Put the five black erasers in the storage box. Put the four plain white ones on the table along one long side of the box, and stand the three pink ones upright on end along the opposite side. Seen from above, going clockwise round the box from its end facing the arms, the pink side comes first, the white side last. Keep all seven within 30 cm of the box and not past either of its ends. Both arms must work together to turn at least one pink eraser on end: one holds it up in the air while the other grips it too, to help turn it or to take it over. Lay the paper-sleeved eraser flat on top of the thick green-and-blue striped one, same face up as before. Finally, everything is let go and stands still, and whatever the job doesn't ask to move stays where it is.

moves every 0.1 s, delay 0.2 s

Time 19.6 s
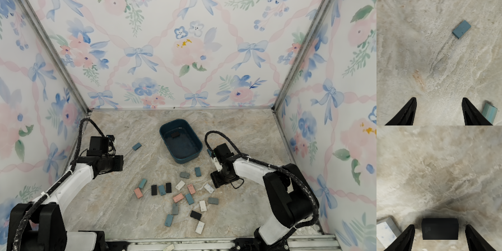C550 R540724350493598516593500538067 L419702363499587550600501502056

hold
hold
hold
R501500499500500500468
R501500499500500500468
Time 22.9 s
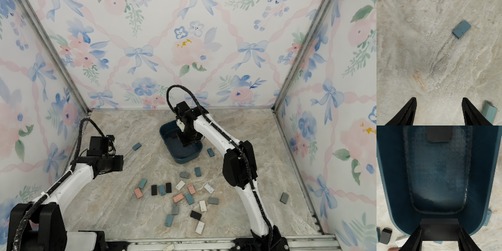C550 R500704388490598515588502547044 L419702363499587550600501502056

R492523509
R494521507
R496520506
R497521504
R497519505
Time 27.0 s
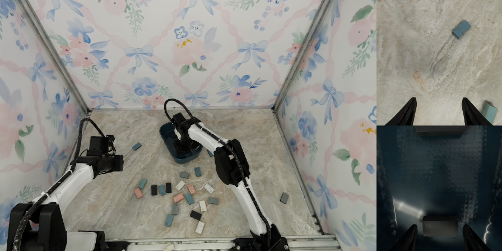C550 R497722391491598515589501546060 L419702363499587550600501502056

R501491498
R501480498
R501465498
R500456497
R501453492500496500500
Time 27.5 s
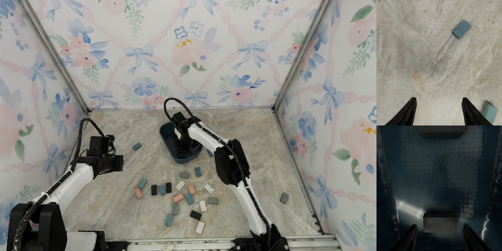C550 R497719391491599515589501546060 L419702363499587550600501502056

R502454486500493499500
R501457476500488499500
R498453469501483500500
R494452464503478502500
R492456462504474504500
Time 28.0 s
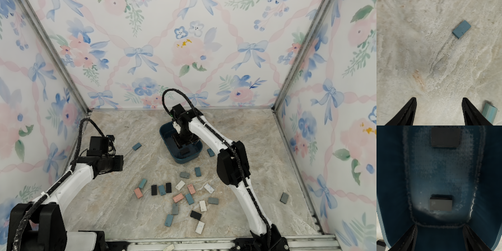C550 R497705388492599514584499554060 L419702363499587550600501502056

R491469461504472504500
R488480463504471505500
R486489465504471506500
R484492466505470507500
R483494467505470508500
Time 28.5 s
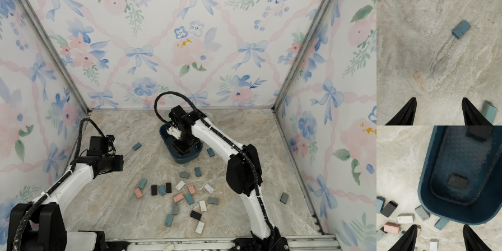C550 R496696373486598512563499578060 L419702363499587550600501502056

R482494467505470509500
R480498467505470510500
R480502466505470510500
R479508466504471510500
R478511466503471510500
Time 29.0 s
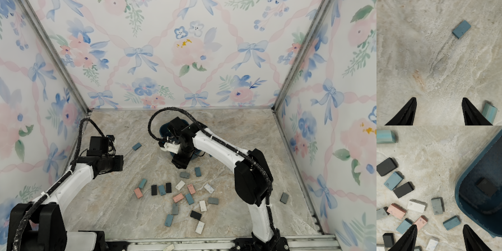C550 R492700359478597506531501595060 L419702363499587550600501502056

R477515470503474510500
R478515474503477510500
R481510481503482509500
R483506487503487509500
R484505491502490508500
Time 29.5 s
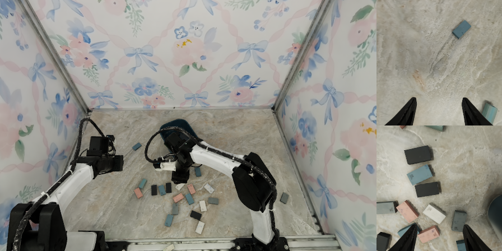C550 R488709347474596499504502600060 L419702363499587550600501502056

R486506491501492507500
R488507491500494506500
R490508490499495505500
R493507491499496503500
R493508492498497503500
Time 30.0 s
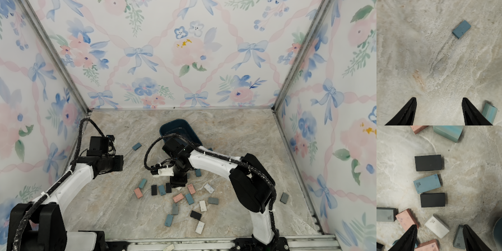C550 R484712345469595499493499600060 L419702363499587550600501502056

R494510492498498502500
R495513492497498502500
R495515491497498501500
R496514491497498501500
R496510492497498501500
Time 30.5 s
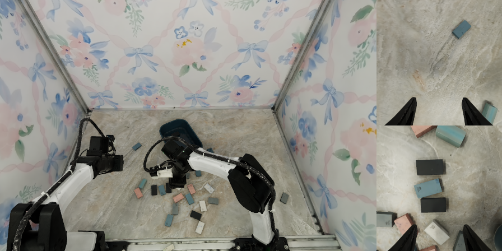C550 R482714345467594500491497600060 L419702363499587550600501502056

R497507492497499501500
R498506493497499501500
R498505493497499501500
R498506493497499501500
R499505493
R500505494
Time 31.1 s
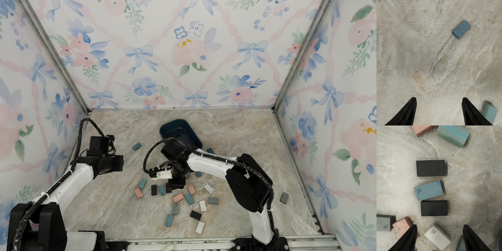C550 R482715344466594499490498600060 L419702363499587550600501502056

R500502497
hold
hold
hold
hold
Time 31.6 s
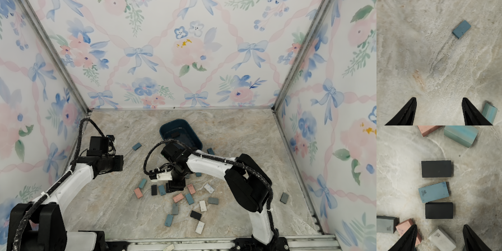C550 R482716343466594496489500599060 L419702363499587550600501502056

R498506500
R496511500
R496512500
R497512499
R497510500
R496509501
R496509501
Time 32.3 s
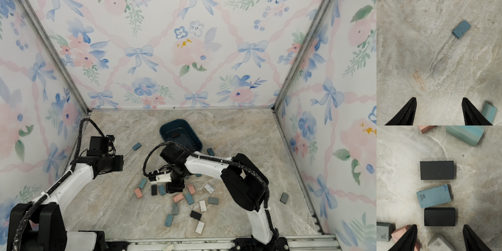C550 R481720342466594496489500599060 L419702363499587550600501502056

R498507500
R498507500
R498507500
R498508500
R499506500
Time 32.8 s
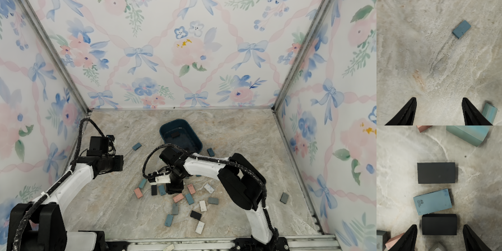C550 R479723342466594496489500599060 L419702363499587550600501502056

R500503500
hold
hold
hold
R501501500500501499474
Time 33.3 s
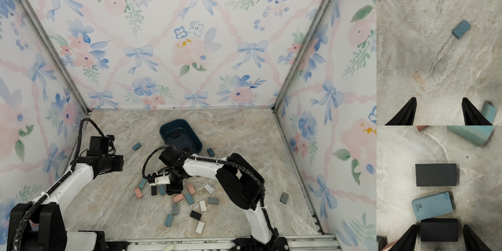C550 R479724342466594496489500599060 L419702363499587550600501502056

R501501500500501499474
R501501501500500499487
R501501501500500499492
R501501501500500499492
R501500501500500499492
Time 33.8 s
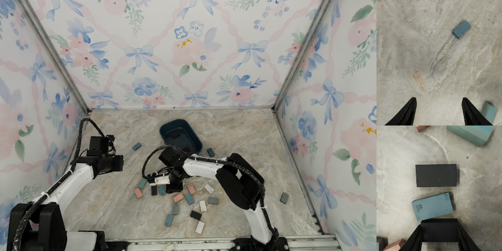C550 R479725342466594496489500599044 L419702363499587550600501502056

R501489501
R501478501
R500464505501502500490
R500452508501503501490
R501444517502507502490
R503439523503511503490
R507441529503516503490
R511446534502519502490
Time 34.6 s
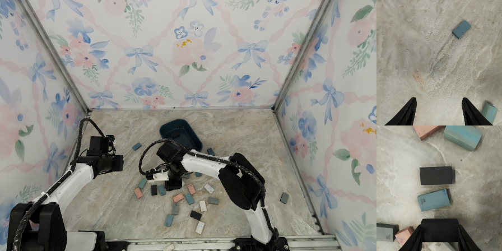C550 R479717343469595495492503600044 L419702363499587550600501502056

R513452537502521502490
R513456538502522502490
R513464539501524501490
R513470541500525500490
R513478543500526500490
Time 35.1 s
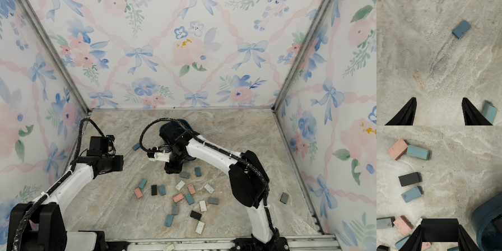C550 R481699358466594506518500598044 L419702363499587550600501502056

R515486544499527499490
R517491544499528499490
R515492546500528500490
R515497546500528500490
R515501546500528500490
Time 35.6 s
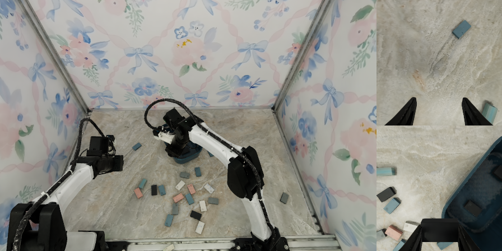C550 R484694375470594516548501588044 L419702363499587550600501502056

R514510543501527500490
R514516541501526500490
R512523535501522500490
R509526535503519501490
R506528529504515502490
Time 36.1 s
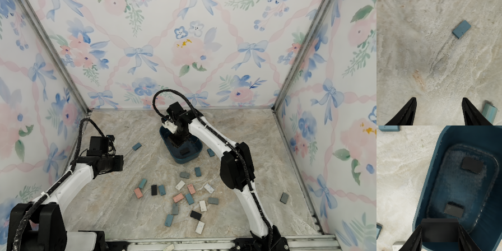C550 R488702390478595521572502569044 L419702363499587550600501502056

R504527526505512502490
R502521520505508502490
R501519517505506502490
R501516514504504502490
R502514513504503502490
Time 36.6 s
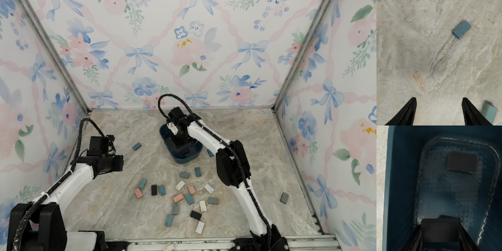C550 R490713395481595524580501560044 L419702363499587550600501502056

R502512513504503502490
R502511512504503501490
R502509511504502501490
R502509510504502501490
R503508509503502501490
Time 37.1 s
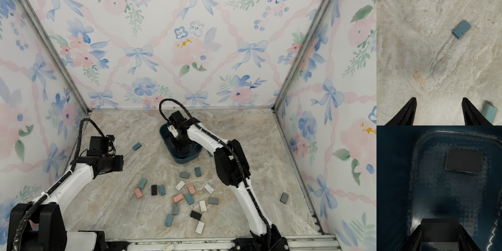C550 R489720396480595525581502558044 L419702363499587550600501502056

R502508509503502501490
R502505510503502501490
R502503509503501501490
R503502508
R503501508
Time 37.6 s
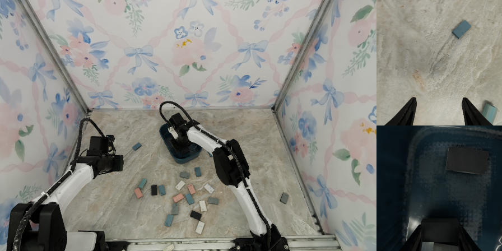C550 R489722396480595525581502558044 L419702363499587550600501502056

R503500508
R503499508
R503500507
R502500504
R501501502
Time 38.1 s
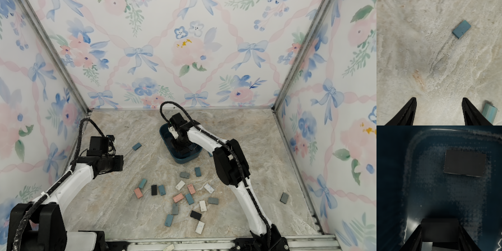C550 R489723397479594527582502557044 L419702363499587550600501502056

hold
hold
hold
hold
R500500499500500499518
R500500499500500499518
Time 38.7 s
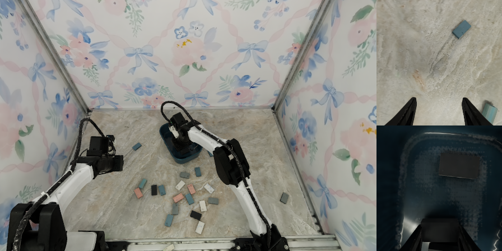C550 R490723398480594528582501557044 L419702363499587550600501502056

R500500499500500499513
hold
hold
hold
R500489499
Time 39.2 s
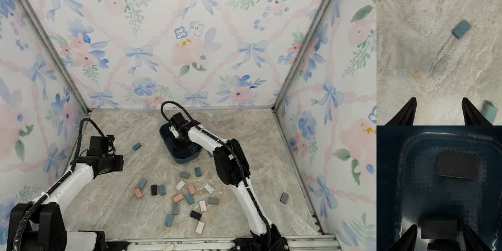C550 R490723399480594528582500557061 L419702363499587550600501502056

R500477499
R500462500
R498450502
R499445500502499502505
R500445495502499502505
R501446490503497503500
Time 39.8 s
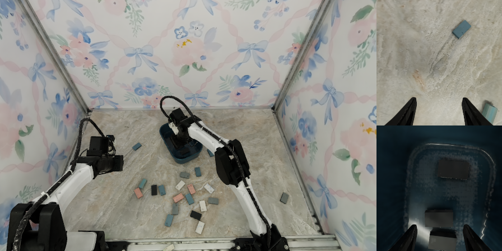C550 R490713400480594529582500557063 L419702363499587550600501502056

R500440489505496504500
R496430487508494506500
R492423486511492508500
R488425480512488510500
R486432473511485511500
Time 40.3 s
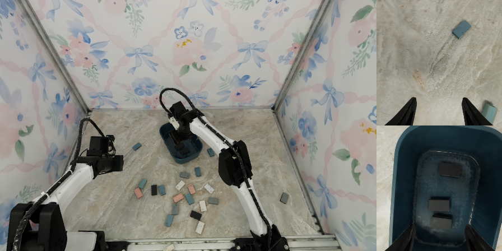C550 R491700397479593530581499559065 L419702363499587550600501502056

R483446466510480511500
R478455463510477511500
R475467460508475510500
R472473459507473510500
R473481459506473509500
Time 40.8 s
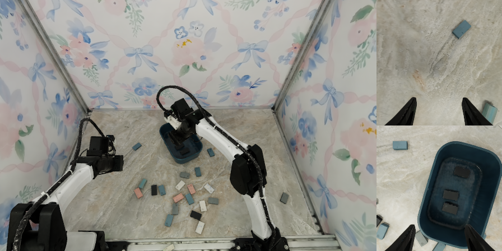C550 R488687384467589530567500575065 L419702363499587550600501502056

R475487459505474507500
R476492460505475506500
R475494462504475506500
R477498463504476506500
R477500464503477505500
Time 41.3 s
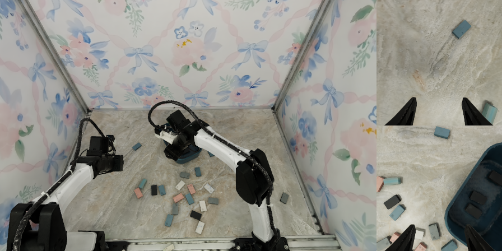C550 R481693368459589517541501591065 L419702363499587550600501502056

R479502464503478505500
R478502466503478505500
R479506467503479506500
R479508468503480506500
R479512470502481506500
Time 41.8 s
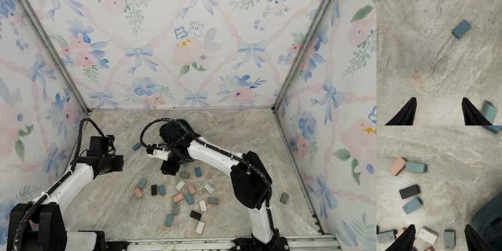C550 R476702354458591505517502599065 L419702363499587550600501502056

R479511473502483506500
R481507481502487506500
R484510484501489505500
R486511486500491504500
R487511487499492504500
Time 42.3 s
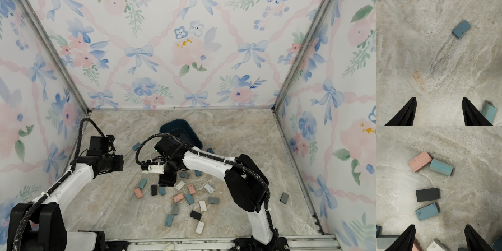C550 R471709345457590500499500600065 L419702363499587550600501502056

R488509487499493504500
R489506488499494504500
R490504490499495504500
R490504491499495504500
R491505491498496504500
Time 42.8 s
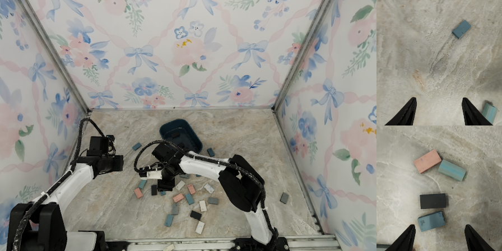C550 R469714343457590498493499600065 L419702363499587550600501502056

R491505491498496503500
R492503491498496503500
R493500492498497503500
R493497493498497504500
R494496494498498504500
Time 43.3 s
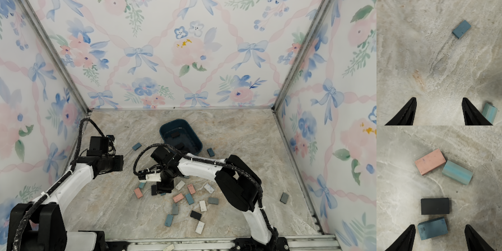C550 R468717342457590497491499600065 L419702363499587550600501502056

R495496493498498504500
R495497493498498503500
R496496493498498503500
R496495495498498503500
R497496496
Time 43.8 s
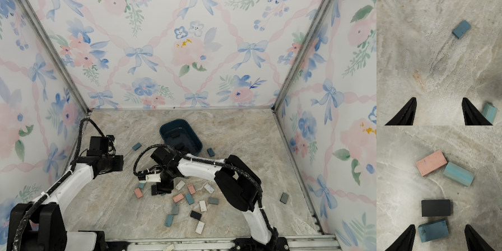C550 R467718341456589496490500599065 L419702363499587550600501502056

R498496498
R499497499
R500497500
R500497500
R500497501
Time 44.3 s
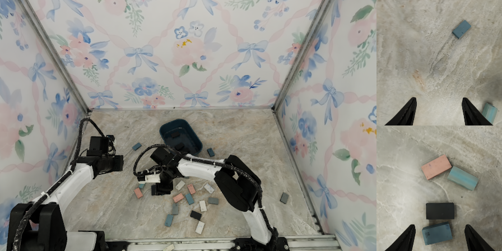C550 R466717340454589493489501599065 L419702363499587550600501502056

R500497501
R500497501
R500497501
R500497501
R500497501
R500497501
R500497501
R500497501
R500498501
R500498500
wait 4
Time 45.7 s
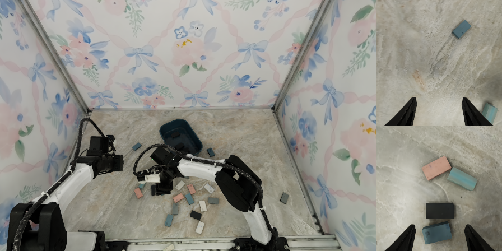C550 R466717340453588494488501599065 L419702363499587550600501502056

R497507500
R495512500
R495512500
R494517500
R495520500
R496523500
R496527500499501497500
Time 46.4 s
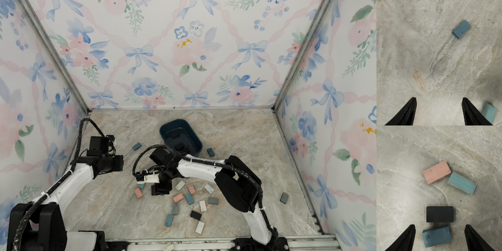C550 R464716340451587495487499599065 L419702363499587550600501502056

R498526500499501497500
R498526500498501497500
R498525500498502497500
R499525500498502497500
R499523500498502496500
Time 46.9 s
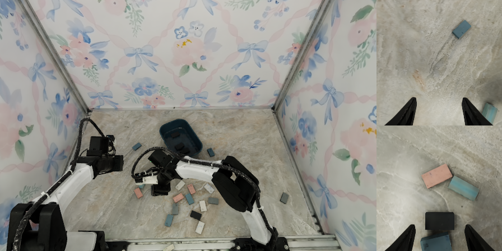C550 R463719340451587495486498599065 L419702363499587550600501502056

R500521500498502497500
R501520501498502497500
R501518501498502497500
R502519501498502496500
R502519500498502496500
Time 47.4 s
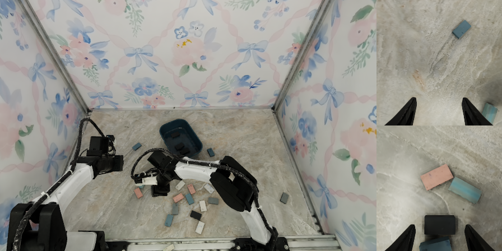C550 R462720339451587495486498599065 L419702363499587550600501502056

R502516501499502497500
R500508501
R498500501
hold
hold
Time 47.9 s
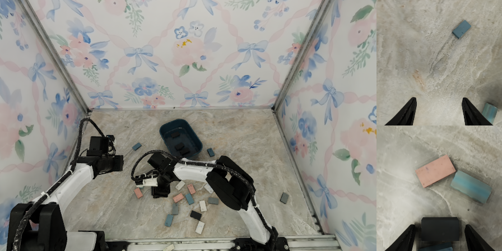C550 R463725339454589494488500599065 L419702363499587550600501502056

hold
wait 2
R501500500499499500470
R501500500499499500470
R501500500499499500484
R501500500500500500492
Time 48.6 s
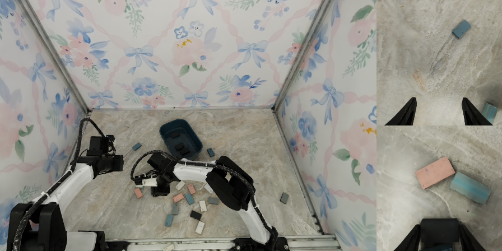C550 R462724339454588495488500599044 L419702363499587550600501502056

R501500500499500500492
R501500500499500500492
R501489500
R500479499
R501466504500502500490
R502455510501504501490
R504449520502509503490
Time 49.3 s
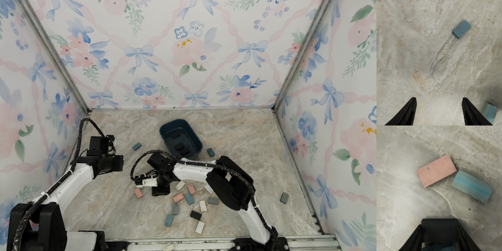C550 R463724339455589494488501599044 L419702363499587550600501502056

R508446529502513503490
R512448537502517503490
R514452540502518502490
R515456539502519501490
R515458538502519501490
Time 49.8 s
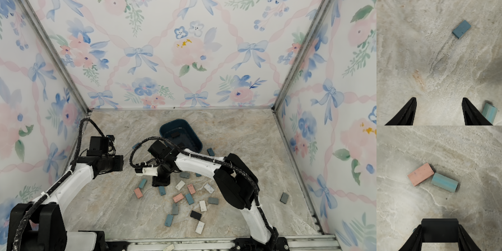C550 R465711349454589499501502600044 L419702363499587550600501502056

R515460538503520501490
R516463539502521501490
R518467541502522500490
R518470542502522500490
R518477543501522500490
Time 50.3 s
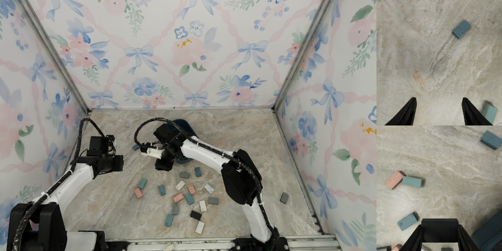C550 R470700363455589510524501597044 L419702363499587550600501502056

R519486542500523499490
R520493542499523498490
R520495543499523498490
R519495544500524498490
R520497545500524499490
